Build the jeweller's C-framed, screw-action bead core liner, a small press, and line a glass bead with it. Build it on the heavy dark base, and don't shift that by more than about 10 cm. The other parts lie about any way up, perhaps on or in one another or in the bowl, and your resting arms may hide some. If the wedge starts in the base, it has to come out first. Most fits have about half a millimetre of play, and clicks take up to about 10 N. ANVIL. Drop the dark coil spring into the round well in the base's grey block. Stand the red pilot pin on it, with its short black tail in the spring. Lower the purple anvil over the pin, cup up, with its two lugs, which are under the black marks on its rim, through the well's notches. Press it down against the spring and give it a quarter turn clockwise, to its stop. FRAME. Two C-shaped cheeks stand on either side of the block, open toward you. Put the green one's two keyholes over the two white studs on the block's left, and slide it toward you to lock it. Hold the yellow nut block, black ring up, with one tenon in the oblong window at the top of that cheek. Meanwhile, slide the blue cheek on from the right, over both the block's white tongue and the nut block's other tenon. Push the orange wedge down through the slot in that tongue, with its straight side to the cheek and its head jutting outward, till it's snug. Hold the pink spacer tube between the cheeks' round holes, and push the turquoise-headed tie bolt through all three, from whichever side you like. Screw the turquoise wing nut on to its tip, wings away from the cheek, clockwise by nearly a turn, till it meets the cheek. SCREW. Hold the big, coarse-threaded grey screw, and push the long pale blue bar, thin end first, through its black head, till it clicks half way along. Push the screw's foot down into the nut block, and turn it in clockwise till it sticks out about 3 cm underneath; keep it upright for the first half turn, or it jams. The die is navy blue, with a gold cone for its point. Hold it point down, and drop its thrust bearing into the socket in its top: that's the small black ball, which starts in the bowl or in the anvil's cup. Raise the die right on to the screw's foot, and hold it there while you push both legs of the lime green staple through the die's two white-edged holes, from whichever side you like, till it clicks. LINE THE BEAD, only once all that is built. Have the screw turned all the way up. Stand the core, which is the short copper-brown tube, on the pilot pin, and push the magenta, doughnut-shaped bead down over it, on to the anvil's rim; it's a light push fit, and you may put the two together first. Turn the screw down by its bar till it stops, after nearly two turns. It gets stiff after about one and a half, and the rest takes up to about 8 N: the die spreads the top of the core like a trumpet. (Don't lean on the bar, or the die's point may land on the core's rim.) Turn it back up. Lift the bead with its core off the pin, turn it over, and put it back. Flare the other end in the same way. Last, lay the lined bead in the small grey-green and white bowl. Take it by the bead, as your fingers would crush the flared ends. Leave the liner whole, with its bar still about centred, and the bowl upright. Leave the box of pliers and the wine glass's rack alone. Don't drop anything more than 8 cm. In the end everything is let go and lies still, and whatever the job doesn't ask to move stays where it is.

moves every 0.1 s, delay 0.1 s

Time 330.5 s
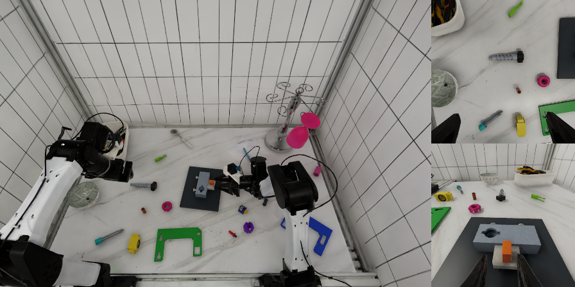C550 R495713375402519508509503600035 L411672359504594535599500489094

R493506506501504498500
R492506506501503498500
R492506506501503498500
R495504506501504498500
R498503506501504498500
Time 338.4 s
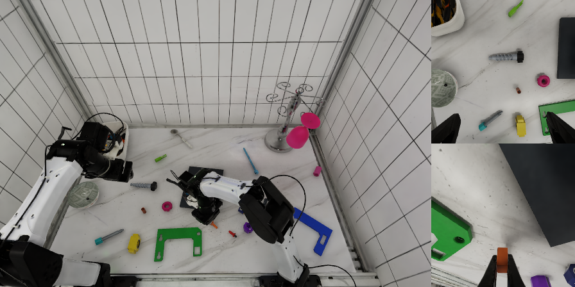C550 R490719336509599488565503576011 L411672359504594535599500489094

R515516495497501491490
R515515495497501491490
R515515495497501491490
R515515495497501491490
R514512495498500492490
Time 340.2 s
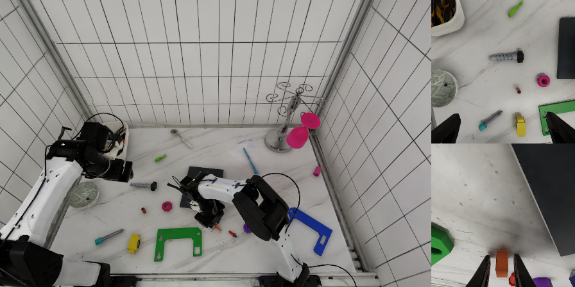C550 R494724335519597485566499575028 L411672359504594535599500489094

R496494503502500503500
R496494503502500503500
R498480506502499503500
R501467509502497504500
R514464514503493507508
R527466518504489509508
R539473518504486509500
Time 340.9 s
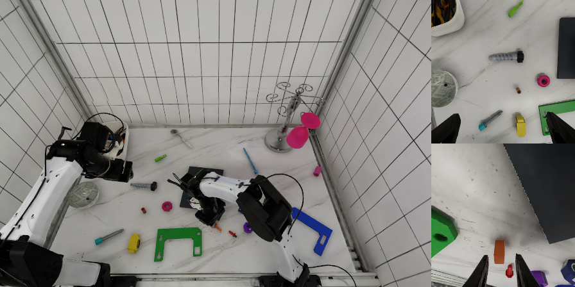C550 R495719336516598487563500577034 L411672359504594535599500489094

R543483517503484508500
R540488517504481509500
R538489519505480510500
R525490515505484508500
R523489516505483509500
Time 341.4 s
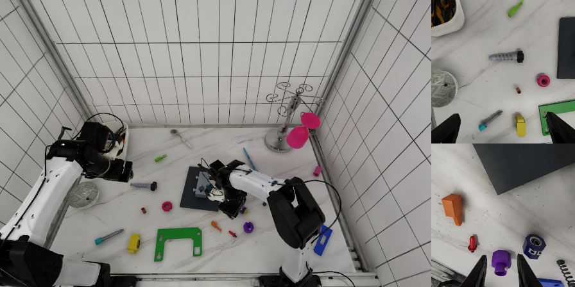C550 R514713343508599491552503585036 L411672359504594535599500489094

R527490517505483509500
R534490516504481510500
R525490514504485509500
R523490513504484510500
R524491512504482511500
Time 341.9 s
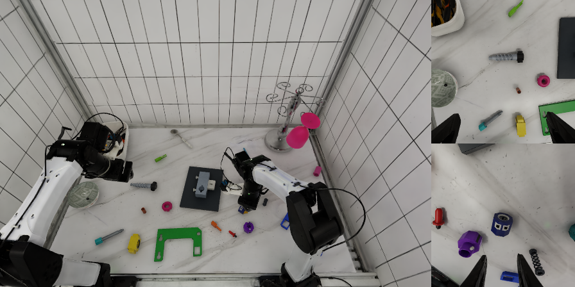C550 R527710349502600497539502592036 L411672359504594535599500489094

R530490513504482511500
R524490511504485510500
R517492509504484509500
R512493508503485509500
R511493508504487509500
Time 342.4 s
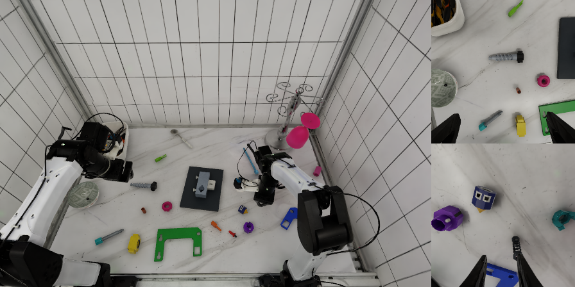C550 R539709353495600498525503597036 L411672359504594535599500489094

R511493508504489508500
R508493508504490507500
R505493507503492506500
R504492508503493506500
R503492508503494506500
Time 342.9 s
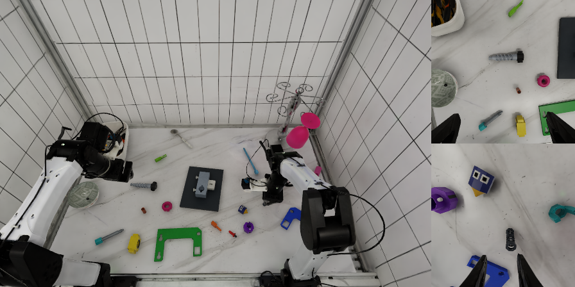C550 R545709355490600499516503599036 L411672359504594535599500489094

R504493508503494506500
R504494506502495506500
R501495505502496505500
R498495505501497504500
R496495504501497504500
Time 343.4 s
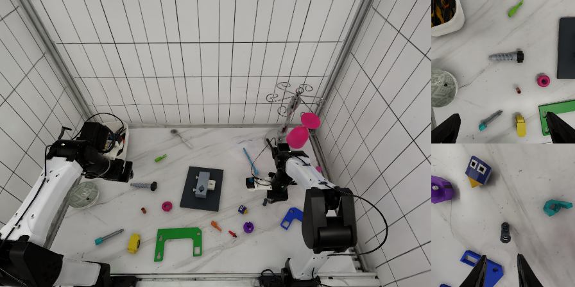C550 R548708356488599501512501599036 L411672359504594535599500489094

R496495504501498504500
R496496503500498504500
R496496503500499504500
R497497502500499503500
hold
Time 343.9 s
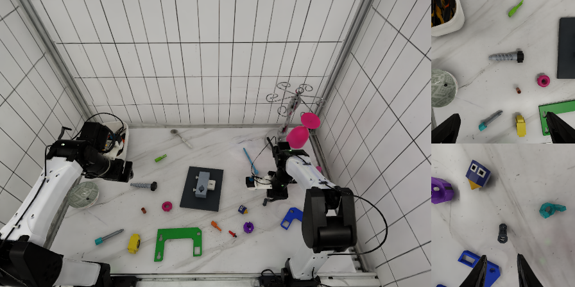C550 R547707357486599502510500600036 L411672359504594535599500489094

hold
hold
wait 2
R500508501
R499515501500501500500
R499515501
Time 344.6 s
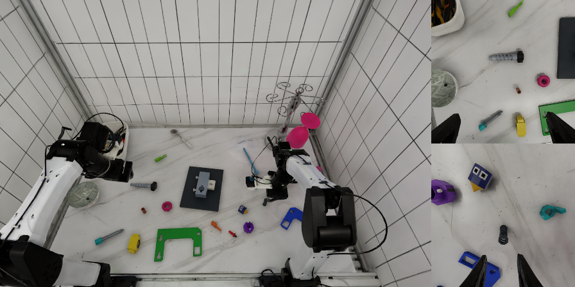C550 R547707357484599501509501600036 L411672359504594535599500489094

R498518499
R497518499501502500500
R497518499
R497514500
R497512501
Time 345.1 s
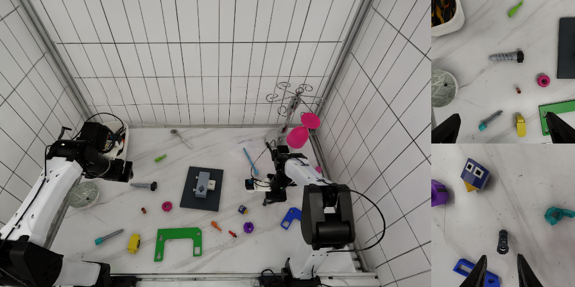C550 R547712357484599501509501600036 L411672359504594535599500489094

R497512501
R497514499
R497515498
R496515498
R496512498
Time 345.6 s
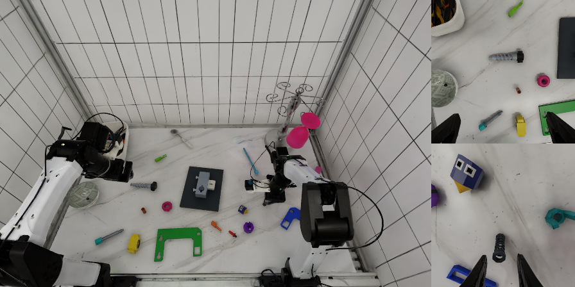C550 R547715358484599502510500599036 L411672359504594535599500489094

R497509498
R497506497
R497506497
R497506496
R497506496
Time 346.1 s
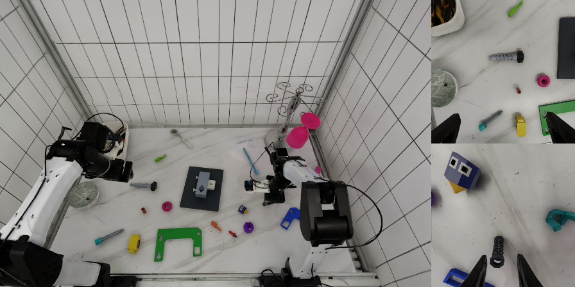C550 R547717359484599502511500599036 L411672359504594535599500489094

R497504496
R497502499
hold
hold
hold
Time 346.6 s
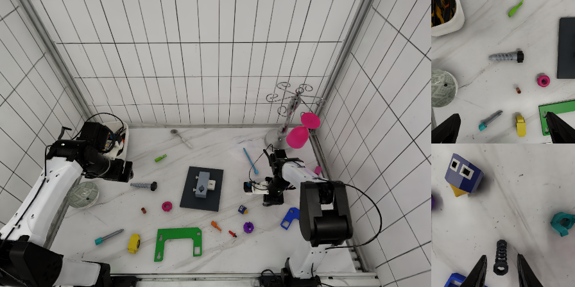C550 R546718358484599502511500599036 L411672359504594535599500489094

hold
R500500499500501500464
R501500499500501500464
R500500499500500500486
R500499499500500500486
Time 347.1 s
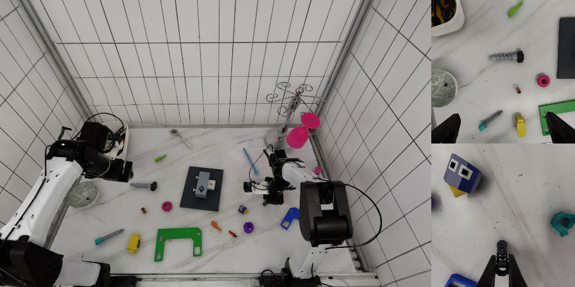C550 R546718358484599502512500599014 L411672359504594535599500489094

R500499499500500500486
R500479499
R500459499
R500460500
R500469502
R500485497
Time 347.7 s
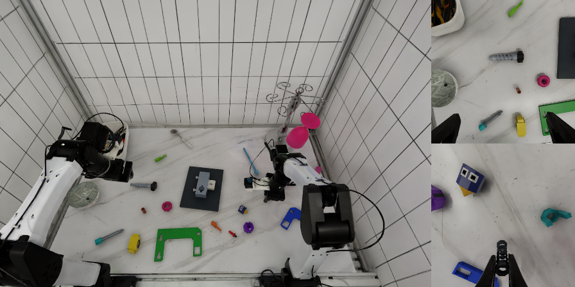C550 R546711358484599503512499599014 L411672359504594535599500489094

R500493496
R500493500
R500493501
R500493503
R500493504
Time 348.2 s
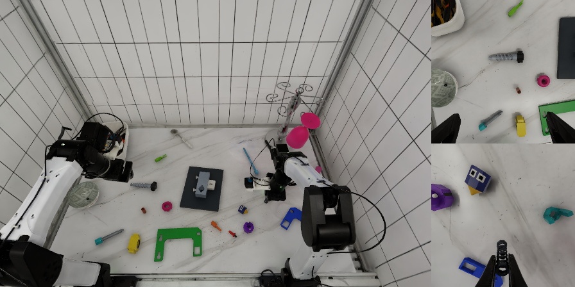C550 R546710357484599500512502599014 L411672359504594535599500489094

R500495503
R500497502
hold
hold
hold
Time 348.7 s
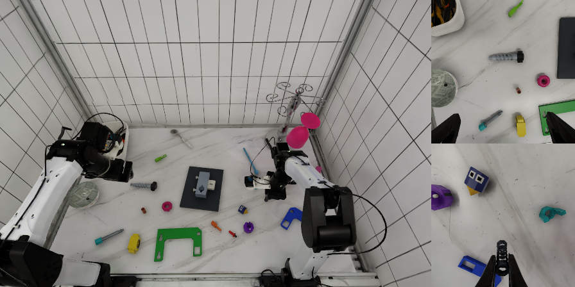C550 R546708357484599502512500599014 L411672359504594535599500489094

R486498503
R471496506
R461496508
R460498509
R461502508498505499490
R463505508497505499490
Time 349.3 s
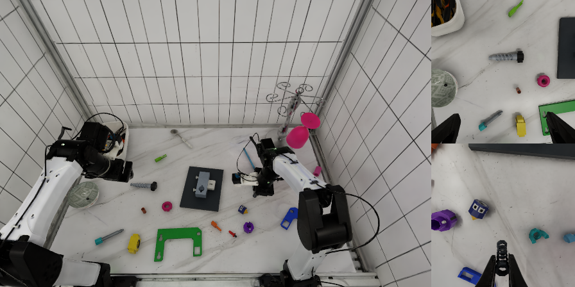C550 R533704360483598505508497600014 L411672359504594535599500489094

R463504508497505499490
R463504510498505498490
R464504510498505498490
R463505509498505498490
R464505509498505498490
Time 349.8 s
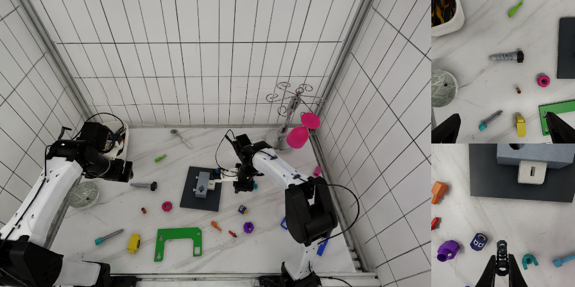C550 R515702363481598505508497600014 L411672359504594535599500489094

R465505510498505497490
R464505510498505497490
R463506510499505497490
R465507509498505497490
R467508509498504496490
